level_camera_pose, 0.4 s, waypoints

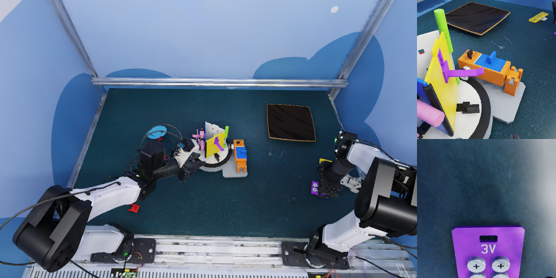R 421 812 349, 1 100 0, -33 0 -94, 75. L -33 702 398, 82 35 45, 48 0 -88, 29. Camera 847, 0 82 57, 100 0 0
R605703337501600500467500406075 L492676350582535545548500412029

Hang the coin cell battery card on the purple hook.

R605708337500600500467500406076 L492675350582535545548500412030
